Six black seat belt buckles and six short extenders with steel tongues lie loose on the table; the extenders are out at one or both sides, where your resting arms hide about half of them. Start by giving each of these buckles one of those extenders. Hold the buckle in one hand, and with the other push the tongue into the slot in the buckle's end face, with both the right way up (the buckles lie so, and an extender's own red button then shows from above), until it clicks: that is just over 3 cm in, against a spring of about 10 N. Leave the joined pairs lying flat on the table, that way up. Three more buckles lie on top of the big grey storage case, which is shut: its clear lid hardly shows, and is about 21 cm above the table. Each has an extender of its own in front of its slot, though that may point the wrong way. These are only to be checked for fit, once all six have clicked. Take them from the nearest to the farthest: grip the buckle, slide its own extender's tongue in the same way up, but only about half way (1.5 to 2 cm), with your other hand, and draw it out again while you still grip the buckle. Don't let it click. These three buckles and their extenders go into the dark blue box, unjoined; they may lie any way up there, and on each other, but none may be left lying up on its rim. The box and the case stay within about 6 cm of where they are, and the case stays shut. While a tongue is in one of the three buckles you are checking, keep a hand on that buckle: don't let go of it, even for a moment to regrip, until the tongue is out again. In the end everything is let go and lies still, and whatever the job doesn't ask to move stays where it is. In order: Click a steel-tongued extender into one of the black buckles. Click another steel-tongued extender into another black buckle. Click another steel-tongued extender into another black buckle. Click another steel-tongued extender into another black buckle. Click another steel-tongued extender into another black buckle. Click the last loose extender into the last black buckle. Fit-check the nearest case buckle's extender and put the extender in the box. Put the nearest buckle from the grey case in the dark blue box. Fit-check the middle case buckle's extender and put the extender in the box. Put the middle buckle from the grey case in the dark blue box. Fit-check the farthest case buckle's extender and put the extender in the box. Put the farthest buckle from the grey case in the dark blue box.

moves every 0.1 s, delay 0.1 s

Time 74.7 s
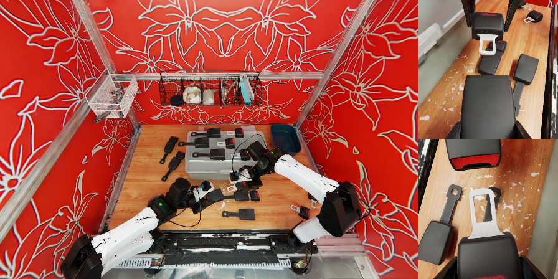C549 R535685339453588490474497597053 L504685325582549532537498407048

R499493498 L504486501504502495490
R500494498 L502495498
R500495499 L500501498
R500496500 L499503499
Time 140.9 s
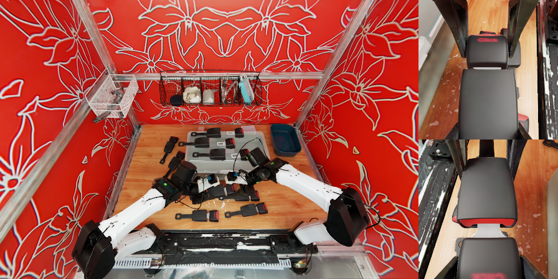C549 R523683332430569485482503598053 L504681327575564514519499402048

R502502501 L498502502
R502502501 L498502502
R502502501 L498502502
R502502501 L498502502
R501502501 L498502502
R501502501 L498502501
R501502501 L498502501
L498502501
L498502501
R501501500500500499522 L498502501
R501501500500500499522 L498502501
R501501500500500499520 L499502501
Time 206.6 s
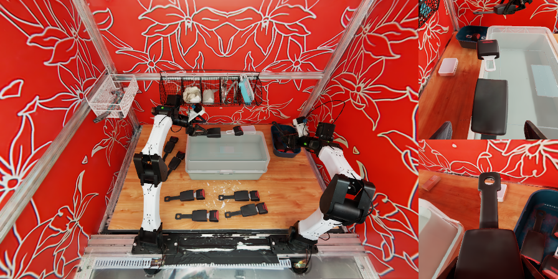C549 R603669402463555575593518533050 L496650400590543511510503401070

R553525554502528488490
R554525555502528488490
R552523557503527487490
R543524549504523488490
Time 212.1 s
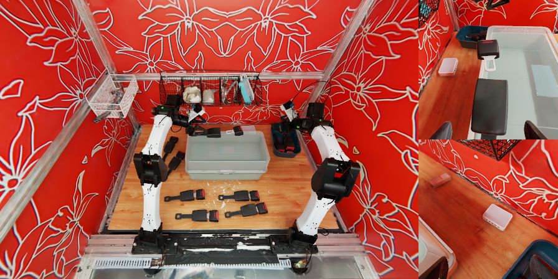C549 R584653417440551562570496571075 L496650400590543511510503401070

R430480475504462503500
R428486472506462503500
R426491471507463504500
R428497470507465504500
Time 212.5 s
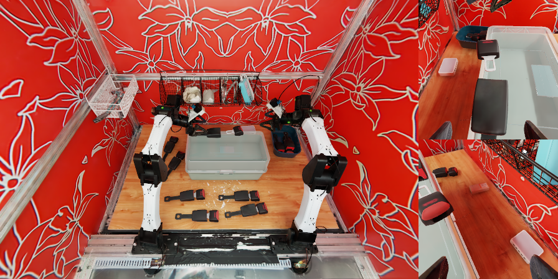C549 R563650413421548539541493591075 L496650400590543511510503401070

R432498472507467504500
R449495476506474504500
R464493480505481504500
R481491483503488504500
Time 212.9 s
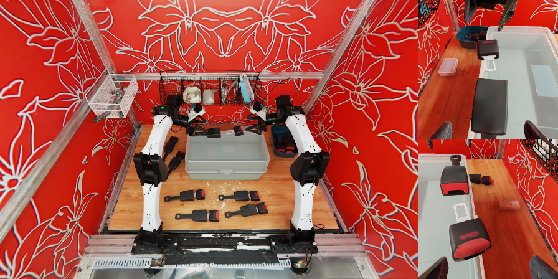C549 R544653408413545518515489598075 L496650400590543511510503401070

R490489487502493503500
R496489490502495503500
R496489492502496503500
R496490492501496503500
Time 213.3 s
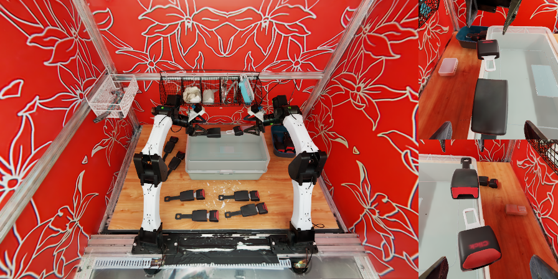C549 R543652407412545516512488599075 L496650400590543511510503401070

R496490493501497503500
R496491494501497503500
R497495495
R498496497
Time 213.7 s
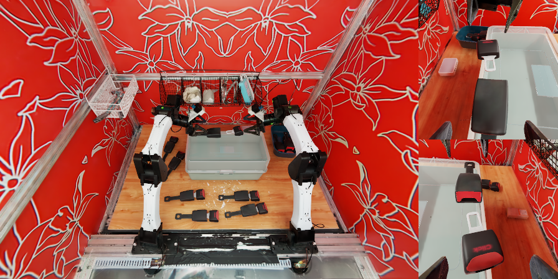C549 R543651405410542514509488599075 L496650400590543511510503401070

R499497498
R499497499
R499498500
hold
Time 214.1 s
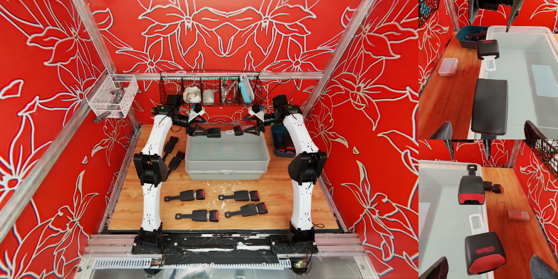C549 R543650405410542513509488599075 L496650400590543511510503401070

hold
hold
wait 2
R503500497500501499494 L507499500501498501506
R506500494500501499494 L515499501501497502506
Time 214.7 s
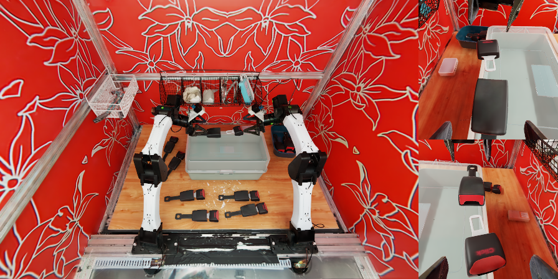C549 R542650405410542513509487599074 L496650400590543511510504401072

R511500487 L530497502502492503500
R516496482 L545487501505489504500
R519488477504500500500 L560478502508484505500
R523485477506501500500 L566470507511479505500
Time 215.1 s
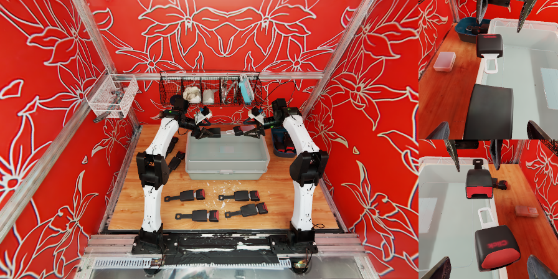C549 R544653400410543511508492599070 L508655400586549514516501401075

R523487477505501501500 L563475510511475505500
R520491477504500501500 L558484512510472504500
R515492482503500501500 L539490513508475503500
R512494485 L523490513507478501500
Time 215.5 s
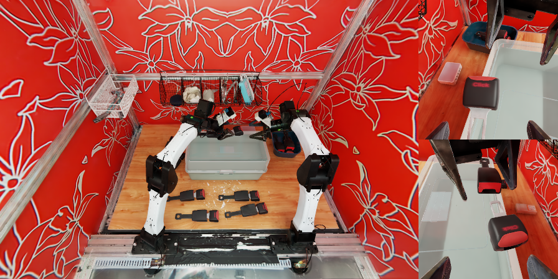C549 R550651395410543513509488599070 L532654398578554531531510405075

R508494489 L506487514506483499500
R506494491 L496487514505487498500
R505493493 L494487510504492498500
R505493493 L495485505505495498500
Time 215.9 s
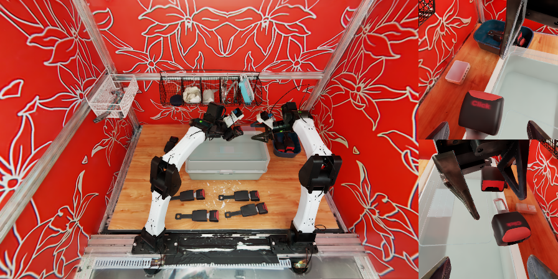C549 R551652394410542513508487599070 L534654400573554541541512410075

R505493493 L496485503504497498500
R505493494 L497485503504497498500
R504493495 L497485501504498498500
R502495497 L498486500504499498500
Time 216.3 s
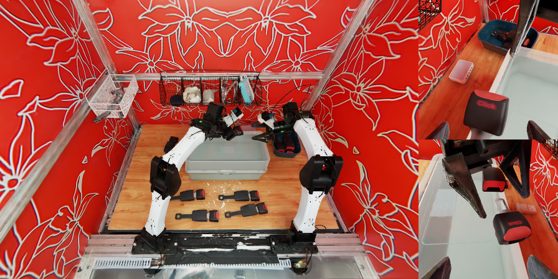C549 R552650393410542514509487599070 L534653401572554543544513411075

R500499498 L498489499503499498500
R500502499 L499494500
R500503500
L501505501
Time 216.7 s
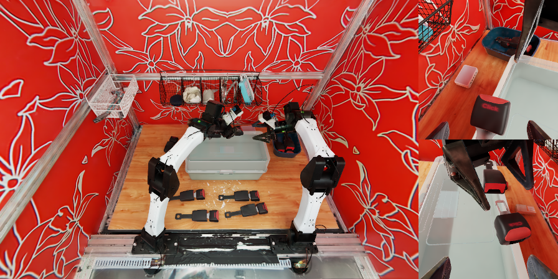C549 R552650392410542513509487599070 L533649401573550546545516412075

L500506500
L500506500
L500506500
L501504501
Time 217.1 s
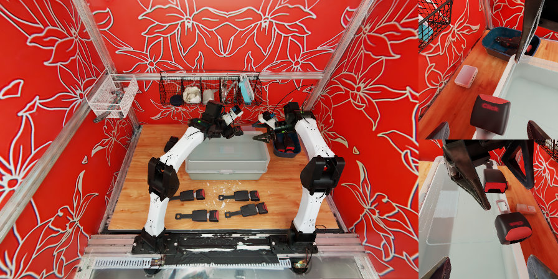C549 R552650392410542513509487599070 L533650401573551546545515412075

L501503501
L501503501
L501503501
L501503501
L505510504499501501500
L509517508499503501500
L513523511
L515527511
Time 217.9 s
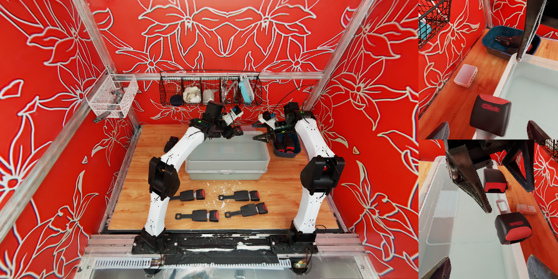C549 R552650392410542513509487599070 L534653403573552545545515412075

L516525509
L517520508
L515516507502502499500
L515516505
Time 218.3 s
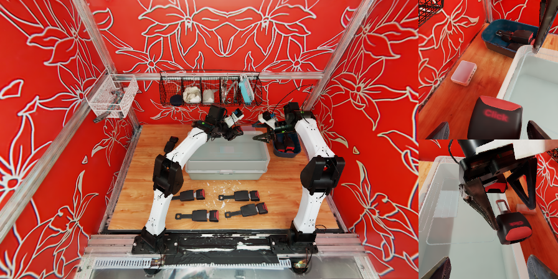C549 R552650392410542513509487599070 L537659406573552545544514412075

L512513502501502499495
L510510501501501500495
L508508500
L507509500
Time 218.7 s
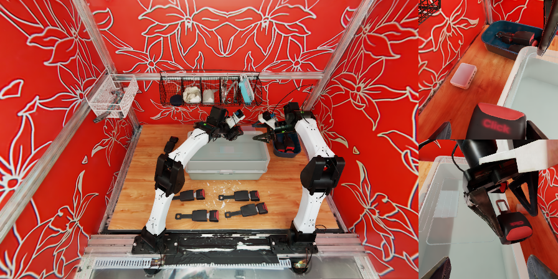C549 R552650392410542513509487599070 L538660407573551545544515412071

L506509500
L506509499
L505509499499501500460
L503508499499501500460
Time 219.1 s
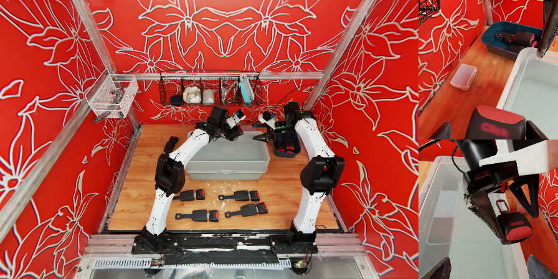C549 R552650392410542513509487599070 L540661406573551545544516411055

L501506500499501500460
L500506500499501501460
L500506499498501501460
L499505499
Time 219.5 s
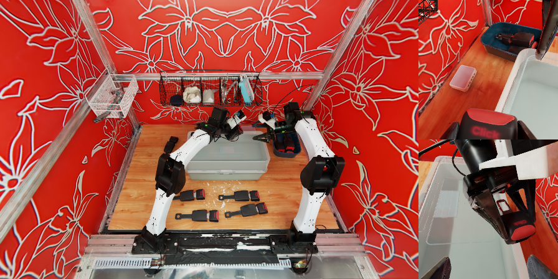C549 R552650392410542513509487599070 L540661407574550545544516411055

L499505499
L500491500500500500490
L501477501501500499490
L500465498502501499490
L499454494502502499490
L497448476505508497490
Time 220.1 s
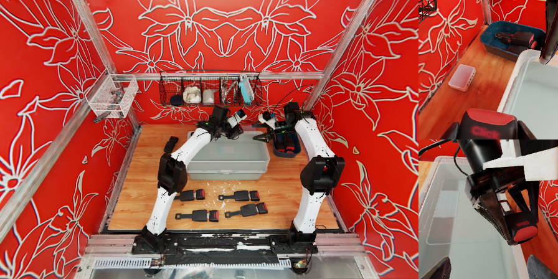C549 R552650392410542513509487599070 L540659407573553544543514411055

L495448460508513495490
L495459446508517496490
L496454440511519494490
L493442439514515491490
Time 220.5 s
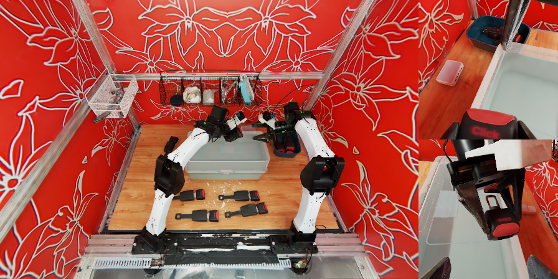C549 R552650392410542513509487599070 L538660396576557532533510406055

L488437438514510490490
L480445441512504492490
L476454448511501493490
L482480466508499495490
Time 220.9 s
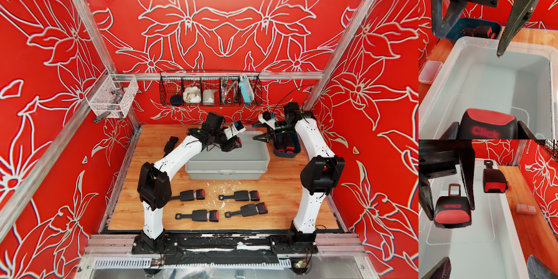C549 R552650392410542513509487599070 L533655376579555527526511404055

L489503484505498497490
L497506498505498497490
L500500503506498496490
L500490502506498496490
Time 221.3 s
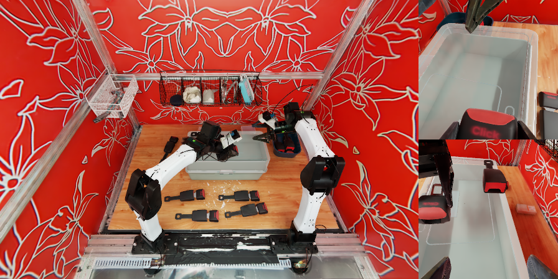C549 R552650392410542513509487599070 L531661372579555527525511404055

L498490500504498497490
L497490499503498498490
L496490498502498499490
L496490497
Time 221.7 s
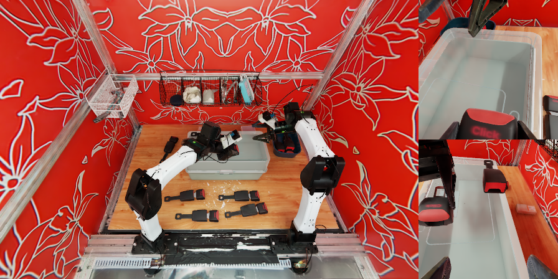C549 R552650392410542513509487599070 L531661373580552529526513404055

L496490497
L496495497
L496500498
L498502498
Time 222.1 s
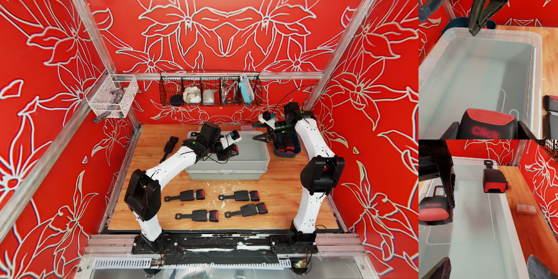C549 R552650392410542513509487599070 L531661373580552530527514405055

L499503499
R497499497500499500506 L499503499500500500520
R495499493500498499506 L499503499500500500520
R492498488499497499500 L499503499500500500518
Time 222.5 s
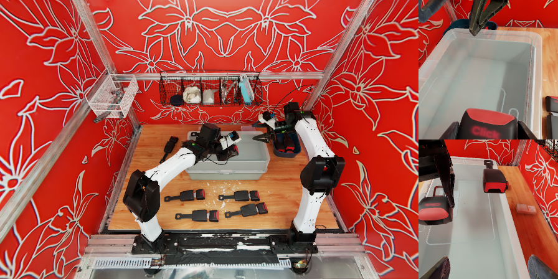C549 R552650392410542513509487599075 L530662372580551531527514405073

R490496484499496499500
R485495477499494499500 L496475499504500497500
R481494472498493499500 L492454496507500495500
R480496471497494498500 L484443494507500495500
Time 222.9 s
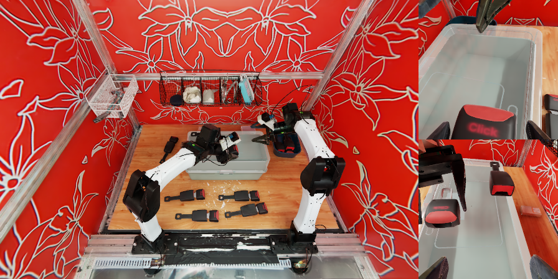C549 R549649387410542509504488599075 L530662371580552530527513405073

R479497472496495498500 L479435493508501495500
R479500474495496497500 L474445506505503496495
R479501477494497496500 L471464518500505499495
R479504481493499495500 L467475528498508499500
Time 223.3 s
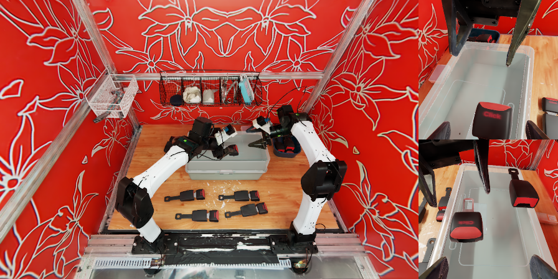C549 R542648379410544502498492600075 L522645373581547534530517406069

R480506485492501495500 L466483532496510499500
R483506489493502495500 L466491530495513499500
R485505493494503495500 L468492527495514498500
R489504496496503496500 L469499524496515496500
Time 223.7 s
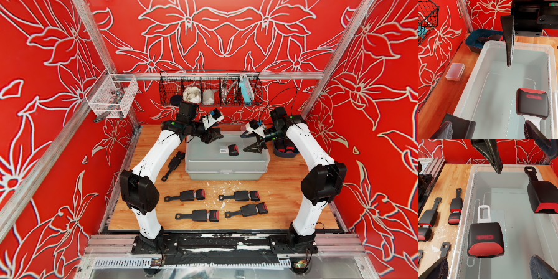C549 R536650374412547498497500600075 L509640388583547530527514405069

R491503497496503496500 L470507522495516495500
R494502499498502497500 L472519520495515495500
R496500500 L475526519495514494500
R498500500 L483528509494512495500
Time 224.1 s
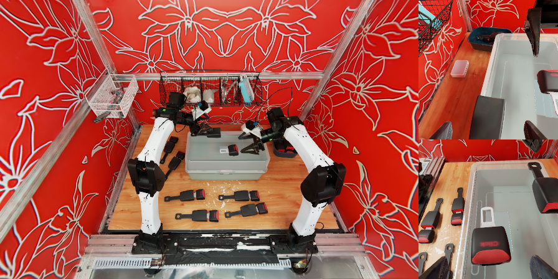C549 R534651373413549498499503600075 L499645399586546521519510402069

R498499500 L490523502494511495500
R498499500 L497510496496508495500
R498499500 L500499494499507495500
R498499500 L502494494500505495500
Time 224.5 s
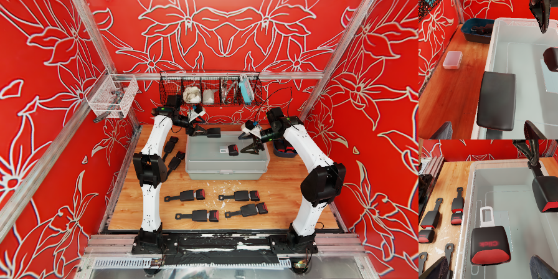C549 R534651373413550498499503600075 L495652401587547514514503401069

R499498500 L502493496501504496500
R499498500 L502496497500504496500
L501496498500503496500
L501497499500503497500
